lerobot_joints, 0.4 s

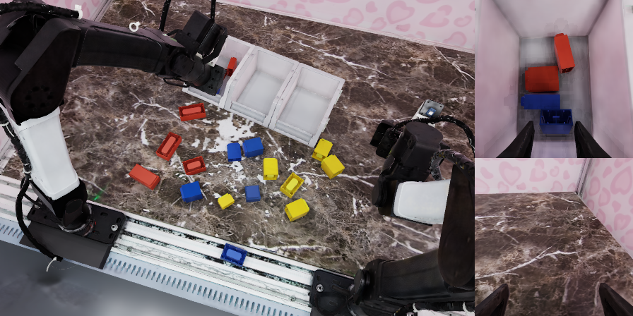R joints 1 89 18 47 18 1, 367 -350 84, 87 -30 -40, -28 -95 11, 91. L joints -26 107 64 -15 -7 -11, 409 131 49, 51 -11 -85, -21 -98 0, 40. Camera -93 -75 714, 42 11 -90, 27 -96 1
{"right_j1.pos": 1.2, "right_j2.pos": 88.8, "right_j3.pos": 18.1, "right_j4.pos": 47.1, "right_j5.pos": 18.5, "right_j6.pos": 0.7, "right_grip.pos": 100, "left_j1.pos": -25.7, "left_j2.pos": 107.5, "left_j3.pos": 64.0, "left_j4.pos": -15.2, "left_j5.pos": -6.8, "left_j6.pos": -11.3, "left_grip.pos": 44}

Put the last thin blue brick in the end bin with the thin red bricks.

{"right_j1.pos": 1.2, "right_j2.pos": 88.8, "right_j3.pos": 18.1, "right_j4.pos": 47.1, "right_j5.pos": 18.5, "right_j6.pos": 0.7, "right_grip.pos": 100, "left_j1.pos": -26.1, "left_j2.pos": 102.6, "left_j3.pos": 69.3, "left_j4.pos": -25.4, "left_j5.pos": -6.6, "left_j6.pos": -10.6, "left_grip.pos": 44}
